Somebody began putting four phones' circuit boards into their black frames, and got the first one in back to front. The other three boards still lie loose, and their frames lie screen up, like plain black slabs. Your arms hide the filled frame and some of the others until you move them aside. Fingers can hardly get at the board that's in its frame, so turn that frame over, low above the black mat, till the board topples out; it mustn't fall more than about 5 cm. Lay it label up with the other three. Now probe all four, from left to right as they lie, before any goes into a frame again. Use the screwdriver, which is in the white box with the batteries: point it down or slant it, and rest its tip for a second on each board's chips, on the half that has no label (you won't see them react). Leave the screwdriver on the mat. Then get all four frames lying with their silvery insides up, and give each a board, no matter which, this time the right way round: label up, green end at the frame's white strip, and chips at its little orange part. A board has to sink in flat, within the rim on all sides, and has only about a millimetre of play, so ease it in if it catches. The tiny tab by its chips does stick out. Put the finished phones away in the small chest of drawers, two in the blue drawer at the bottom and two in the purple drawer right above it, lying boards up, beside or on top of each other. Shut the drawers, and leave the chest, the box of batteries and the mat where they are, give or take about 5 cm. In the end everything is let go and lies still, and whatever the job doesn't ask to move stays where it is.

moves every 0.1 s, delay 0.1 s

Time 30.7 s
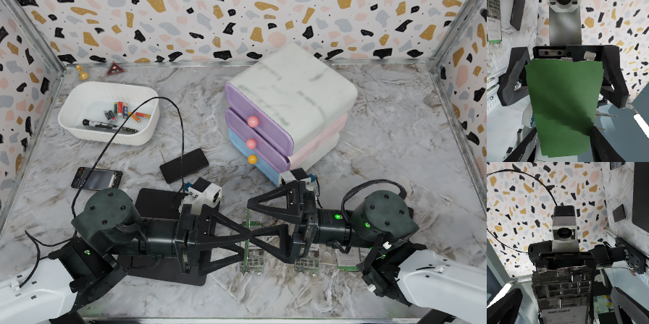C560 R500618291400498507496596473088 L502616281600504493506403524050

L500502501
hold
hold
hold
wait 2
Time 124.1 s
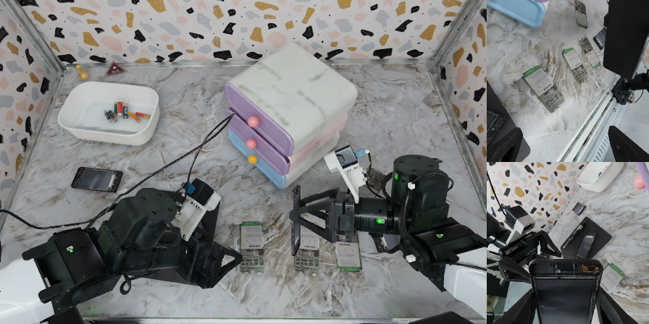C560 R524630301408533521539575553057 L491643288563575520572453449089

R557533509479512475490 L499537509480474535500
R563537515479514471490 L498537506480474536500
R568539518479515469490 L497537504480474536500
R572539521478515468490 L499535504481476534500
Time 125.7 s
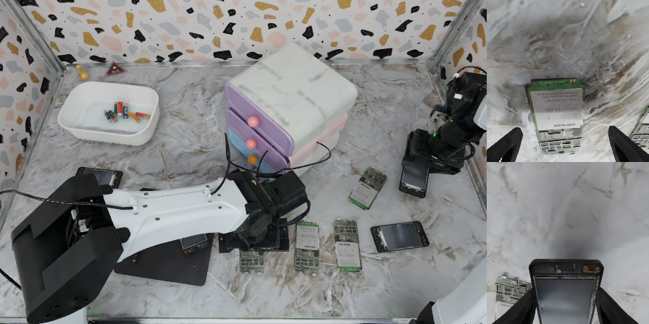C560 R600665339501600507593502464057 L504670295506600500600494499089

R503525493494504501490 L488511496499498506500
R502522491494503501490 L488512496499498506500
R500520487492502502490 L488512496499498506500
R500519485492502502490 L490510496499499506500
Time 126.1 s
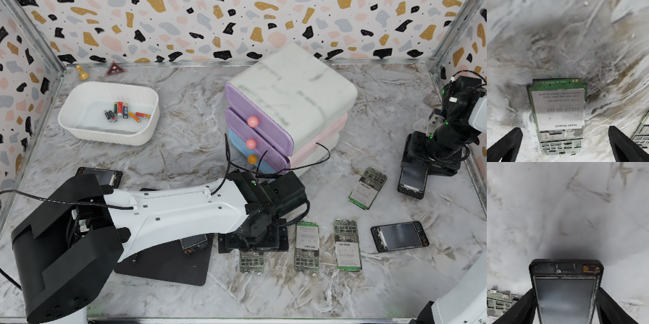C560 R600667340502600508593501462057 L503671295504600500600496500089

R500517485492502502490 L493507497499499504500
R500516485492502502490 L496503498
R500515486492502502490 L496502498
R500515487492502502490 L496502498
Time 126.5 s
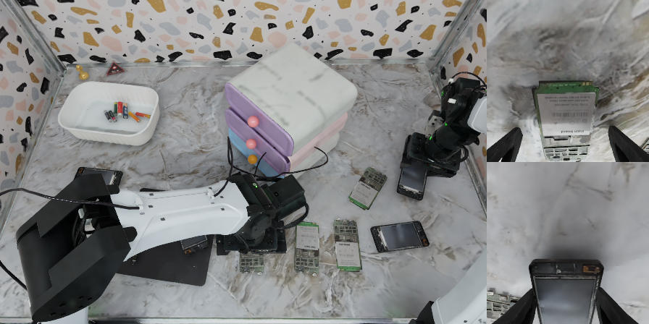C560 R600668340502600507593501462057 L502672295502600500600498501089

R500515486492502502490 L497502498
R500513488494501501490 L498502498
R499507491496501501490 L499502499
R499503494 L499501499
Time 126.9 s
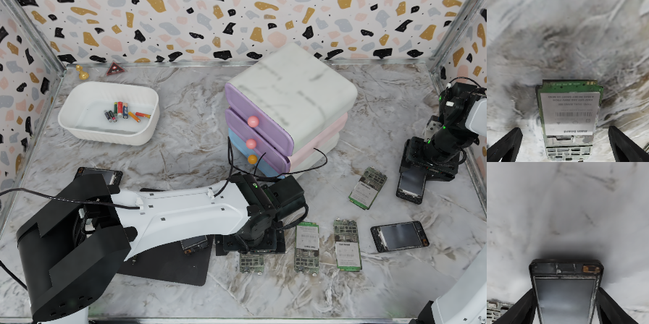C560 R601671338501600503592500461057 L502672295501600499600499501089

R499501498
hold
hold
hold
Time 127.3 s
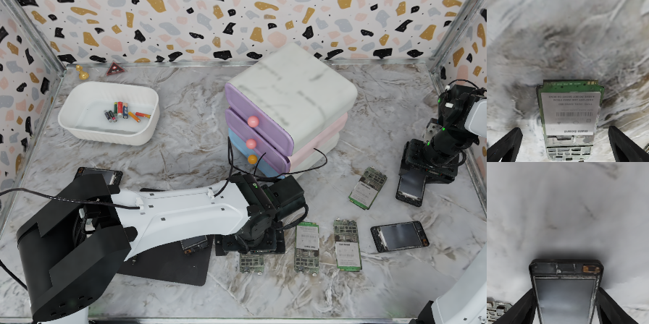C560 R601672337500600501592500461057 L502672295501600499600499501089

hold
hold
R500499500500500500524 L500501499500501500460
R500499501500500500524 L500501499500501500460
R500498501500500500522 L502501500500501499471
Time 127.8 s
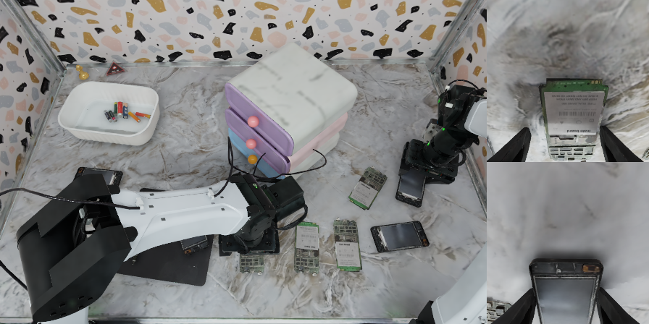C560 R601672337500600501592500461079 L501672294500600499600500501051

R500497501 L502501501500500499491
R500492501 L502501501500500499492
R500487500500500500500 L502501500500500499492
R496478498500499500500 L502500500
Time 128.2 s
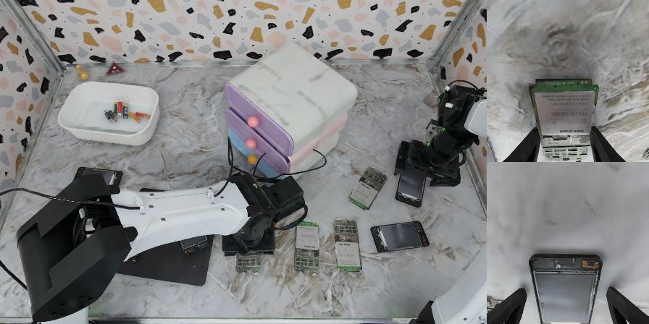C560 R600671336500600499592500461080 L501672294500600499600500501050

R493470497500498500500 L502499501
R483468491503496499500 L501493500500500500460
R475466487506494498500 L500488499
R459473473507490498500 L495479500500499501490
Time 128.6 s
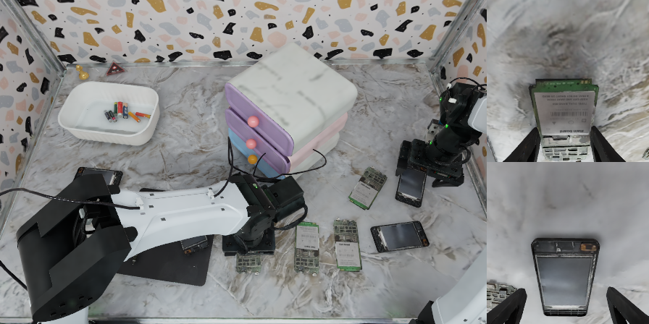C560 R599667334499600498592500461080 L501672294500600499600500501050

R447484462505488499500 L491470500499498501490
R442493453503487500500 L481465504500493500490
R441495453503488500500 L475461509502489496490
R442495454504489500500 L460464517504482493490
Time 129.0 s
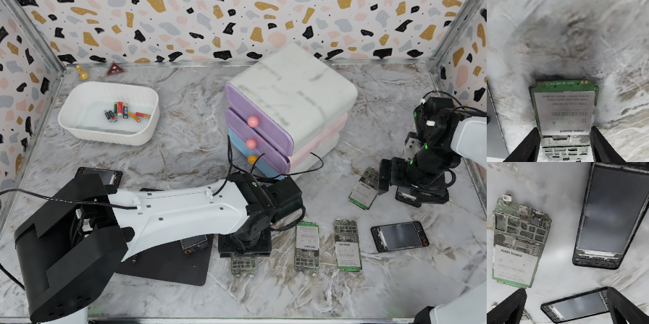C560 R579664316500600497597499476080 L496669293496600497600504504050

R442496455504489500500 L446472520505477493490
R445498459505490501500 L445483519505476494490
R448500462505492501500 L452490519505478494490
R459504474506495502500 L470495517506484494490
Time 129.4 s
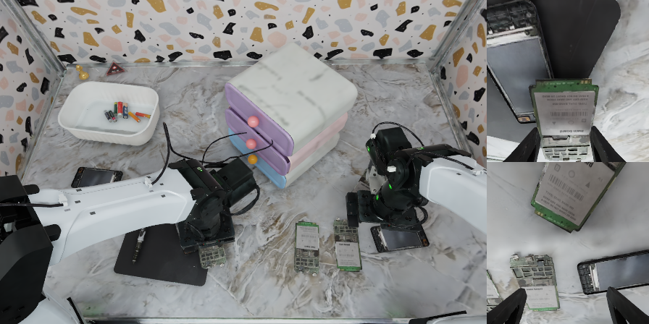C560 R561664300501600497600499492080 L476667297497600496596504527050

R468508485506497503500 L482497515506488494490
R482513496506500503500 L495496511505494495490
R489516502505501503500 L501494509505496495490
R493516503504501502500 L505490509505497495490
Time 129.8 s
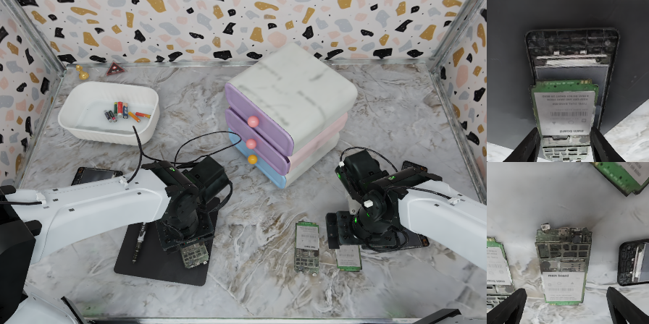C560 R555668295501600500600499495080 L469670297497600495594504535050

R495516502502500501500 L505489509505498495490
R496512499 L505489509505498496490
R498507497500499501500 L505489509505498496490
R498503498 L505489509505498496490
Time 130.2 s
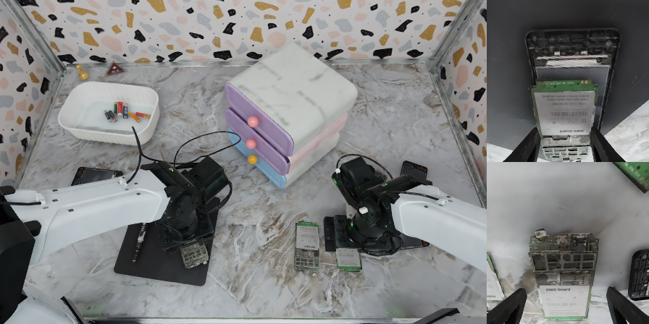C560 R554672294501600499600499494080 L469670297497600496594504535050

R497501499 L505489509505498496490
R497501499 L505489509505498496490
R497501499 L503491507503498497490
R497502499 L502494504
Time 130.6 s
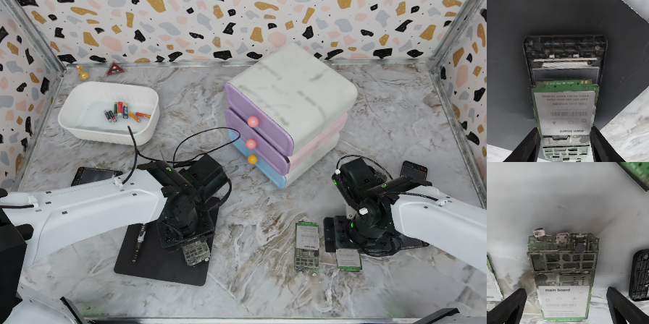C560 R554672294501600499600499494080 L470668299501600499593500536050

R497501499 L501497502
R497501499 L501498502
R497500499 L501498502
R498500500 L501498501
